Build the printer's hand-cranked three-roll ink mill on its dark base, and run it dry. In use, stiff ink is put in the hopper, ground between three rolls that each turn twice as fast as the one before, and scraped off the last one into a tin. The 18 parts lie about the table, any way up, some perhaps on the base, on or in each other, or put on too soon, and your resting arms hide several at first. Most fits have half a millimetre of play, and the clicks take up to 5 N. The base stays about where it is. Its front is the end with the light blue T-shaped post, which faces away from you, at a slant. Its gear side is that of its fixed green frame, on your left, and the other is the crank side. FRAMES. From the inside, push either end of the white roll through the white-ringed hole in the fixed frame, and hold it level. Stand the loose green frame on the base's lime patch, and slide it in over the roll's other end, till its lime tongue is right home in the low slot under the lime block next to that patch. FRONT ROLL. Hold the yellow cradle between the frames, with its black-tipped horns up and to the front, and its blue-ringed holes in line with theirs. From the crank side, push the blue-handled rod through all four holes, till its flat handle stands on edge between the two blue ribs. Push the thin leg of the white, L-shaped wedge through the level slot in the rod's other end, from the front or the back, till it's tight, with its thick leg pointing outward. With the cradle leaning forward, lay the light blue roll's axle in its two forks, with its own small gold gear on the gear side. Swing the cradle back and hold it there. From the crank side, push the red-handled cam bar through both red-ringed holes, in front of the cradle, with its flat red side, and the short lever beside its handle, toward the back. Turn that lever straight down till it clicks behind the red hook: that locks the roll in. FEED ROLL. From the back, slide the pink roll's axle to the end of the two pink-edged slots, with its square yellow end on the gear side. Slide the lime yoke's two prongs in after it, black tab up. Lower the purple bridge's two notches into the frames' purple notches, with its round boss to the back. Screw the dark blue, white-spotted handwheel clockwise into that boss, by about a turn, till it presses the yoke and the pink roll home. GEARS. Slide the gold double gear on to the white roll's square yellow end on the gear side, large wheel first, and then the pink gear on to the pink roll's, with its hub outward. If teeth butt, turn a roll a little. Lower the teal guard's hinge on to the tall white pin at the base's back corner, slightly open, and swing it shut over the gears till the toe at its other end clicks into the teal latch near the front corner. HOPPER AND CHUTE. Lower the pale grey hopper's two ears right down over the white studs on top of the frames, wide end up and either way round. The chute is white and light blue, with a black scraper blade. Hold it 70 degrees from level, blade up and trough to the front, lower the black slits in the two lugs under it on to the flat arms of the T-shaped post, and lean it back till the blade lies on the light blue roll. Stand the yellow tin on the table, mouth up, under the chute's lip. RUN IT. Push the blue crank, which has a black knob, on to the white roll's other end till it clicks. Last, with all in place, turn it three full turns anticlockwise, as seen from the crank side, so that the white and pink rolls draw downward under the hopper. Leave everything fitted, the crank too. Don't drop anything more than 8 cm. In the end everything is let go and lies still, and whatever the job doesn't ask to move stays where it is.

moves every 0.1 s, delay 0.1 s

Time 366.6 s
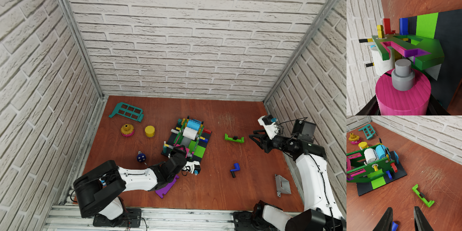C552 R590665353447555565577500564031 L515699348536545582481589459053

L506498507
L506498507
L506498507
L506498507
L505499505
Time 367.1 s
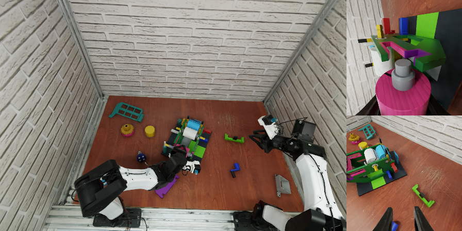C552 R590665353447555565577500564031 L515699349536546582481589458053

L504499502
L503499501
L502499501
L501499501
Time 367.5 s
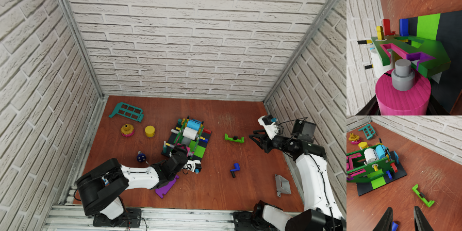C552 R590665353447555565577500564031 L516699350536546581481589458053

hold
hold
hold
hold
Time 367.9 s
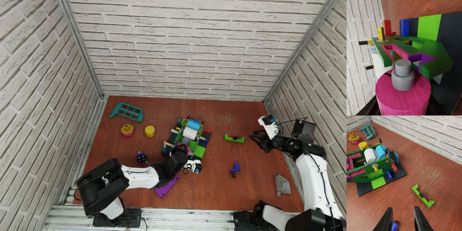C552 R590665353447555565577500564031 L516699350537545581481589459053

hold
hold
L500501502501500499490
L501501504
L502501506
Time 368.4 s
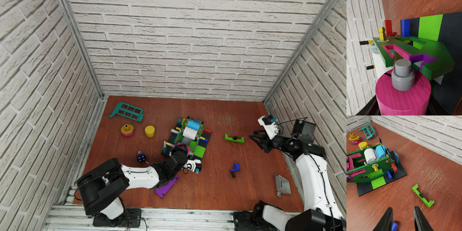C552 R590665353447555565577500564031 L516699350537545582482589459053

L503501506
L505500507
L505498508
L505499509
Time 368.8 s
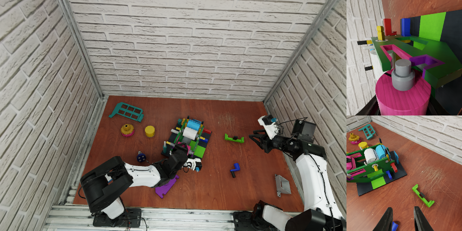C552 R590665353447555565577500564031 L517700352536545582482590459053

L505499508
L504499505
L503499502
L502499500
